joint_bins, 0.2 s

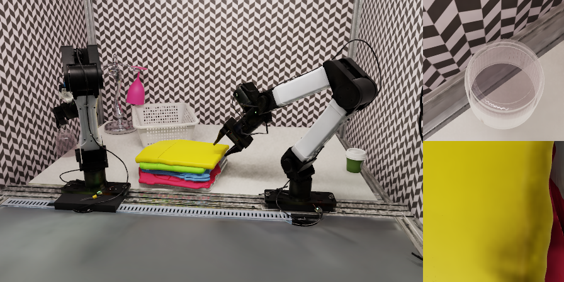R joints 49 56 29 -21 -15 68, 149 -69 111, 22 65 -73, -16 -71 -68, 42. L joints 26 66 42 -26 -19 -21, 255 491 145, 39 56 -73, 81 -59 -1, 88. Camera -955 -148 541, 93 10 -34, 10 -99 0

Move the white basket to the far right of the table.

126 121 133 116 127 125 125 128 128 128 128 128 128 252
